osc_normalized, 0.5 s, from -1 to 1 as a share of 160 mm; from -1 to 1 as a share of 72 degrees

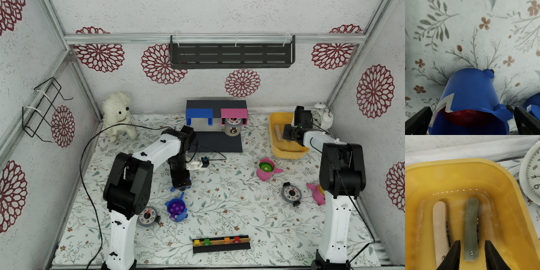R 587 -359 54, 68 -16 -71, -22 -97 1, 32. L 361 144 49, -1 1 -100, -98 -22 1, 94. Camera -124 62 897, 64 -1 -77, -2 -100 0

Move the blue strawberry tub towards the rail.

[0.000, 0.000, 0.000, 0.000, 0.000, 0.000, 0.32, -0.002, -0.001, -0.001, 0.000, 0.000, 0.000, -1.00]
